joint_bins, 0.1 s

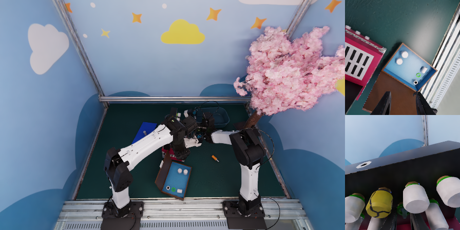R joints 24 118 66 42 -55 4, 416 22 169, 21 97 -10, 95 -23 -23, 20. L joints -50 103 102 -81 10 18, 203 6 199, -5 -21 -98, -93 -34 12, 36. Camera -131 65 903, 65 -1 -76, -1 -100 1

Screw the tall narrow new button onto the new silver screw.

128 128 128 128 128 128 37 125 128 120 133 125 136 98
